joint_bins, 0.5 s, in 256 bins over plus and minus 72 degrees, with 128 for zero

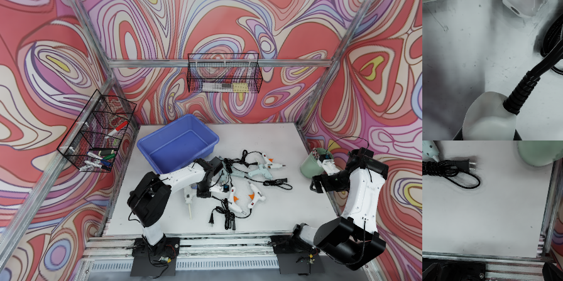R joints -37 70 72 -84 -8 -42, 181 -412 196, 20 2 -98, 8 -100 0, 93. L joints -44 101 68 -57 0 51, 220 94 50, -1 1 -100, -100 6 1, 33. Camera -120 65 886, 63 -1 -77, -2 -100 0

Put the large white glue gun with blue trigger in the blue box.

128 128 128 128 128 128 255 124 121 141 109 128 124 0
